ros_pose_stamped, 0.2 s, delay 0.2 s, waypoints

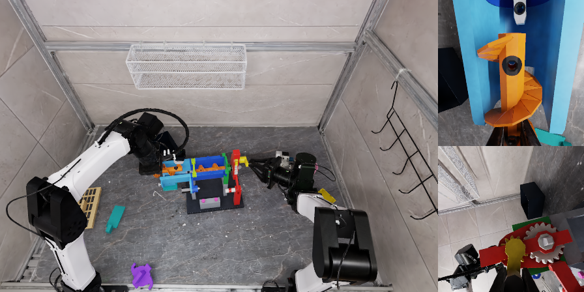R 384 -192 188, 58 80 -17, -25 -2 -97, 16. L 368 140 172, 17 -13 -98, -98 -13 -15, 17. Camera -115 -77 873, 65 1 -76, 1 -100 0
right_pose: {position: {x: 0.3836, y: -0.1921, z: 0.1880}, orientation: {x: -0.702, y: 0.304, z: -0.138, w: 0.629}}
right_gripper: {position: 0.0156}
left_pose: {position: {x: 0.3679, y: 0.1401, z: 0.1724}, orientation: {x: -0.744, y: 0.660, z: -0.107, w: 0.009}}
left_gripper: {position: 0.0173}

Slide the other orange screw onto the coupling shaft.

right_pose: {position: {x: 0.3832, y: -0.1918, z: 0.1884}, orientation: {x: -0.703, y: 0.307, z: -0.140, w: 0.626}}
right_gripper: {position: 0.0130}
left_pose: {position: {x: 0.3641, y: 0.1392, z: 0.1535}, orientation: {x: -0.752, y: 0.655, z: -0.069, w: -0.028}}
left_gripper: {position: 0.0000}
